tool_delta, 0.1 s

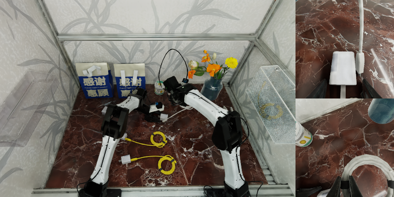R 196 733 596, 26 79 56, 91 0 -42, 15. L 80 862 552, 82 55 -16, -17 -2 -98, 57. Camera 875, 0 77 63, 100 -1 0

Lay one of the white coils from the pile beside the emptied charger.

R481540550493502505485 L516497496500509501501
